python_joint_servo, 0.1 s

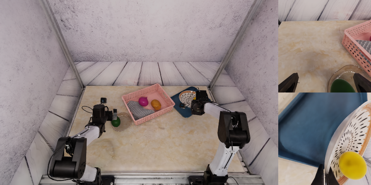R joints -2 111 71 -18 5 -84, 472 -337 63, 53 -11 -84, 83 -14 54, 4. L joints -3 84 36 16 0 -2, 409 282 126, 85 -5 -52, -5 -100 3, 95. Camera -130 72 907, 67 0 -74, 0 -100 0
right.servo_j([-0.030, 1.938, 1.247, -0.321, 0.083, -1.461])
right.gripper.move(0.004)
left.servo_j([-0.058, 1.464, 0.635, 0.279, 0.006, -0.039])
left.gripper.move(0.095)

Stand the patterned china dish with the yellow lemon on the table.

right.servo_j([-0.012, 1.738, 1.327, -0.523, 0.059, -1.509])
right.gripper.move(0.000)
left.servo_j([-0.230, 1.550, 0.951, -0.346, -0.276, -0.286])
